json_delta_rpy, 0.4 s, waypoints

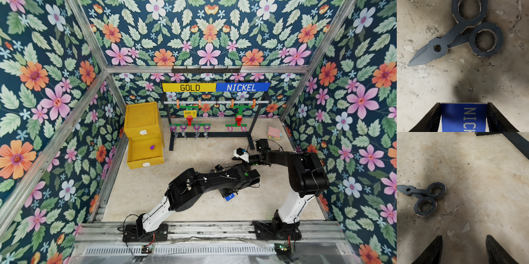R 332 -146 53, 15 83 -54, 98 -19 -2, 52. L 191 -78 40, 23 16 -96, 50 -87 -2, 51. Camera -117 68 886, 63 -1 -77, -1 -100 0

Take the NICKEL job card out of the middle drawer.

{"right": {"position": {"x": 0.1, "y": 0.0, "z": 0.1}, "grip": 0.60}, "left": {"position": {"x": 1.5, "y": -3.5, "z": -14.6}, "rotation": {"roll": 0.6, "pitch": -1.1, "yaw": 0.6}, "grip": 0.50}}
